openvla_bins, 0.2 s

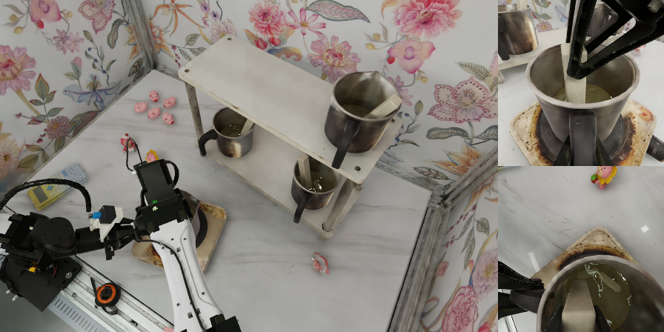R -211 103 774, -34 10 93, 84 -42 35, 23. L -267 153 800, 89 -13 45, 37 78 -50, 18. Camera 880, 0 -55 -84

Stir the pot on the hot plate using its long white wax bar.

144 119 134 129 114 108 0 128 128 128 128 128 128 0
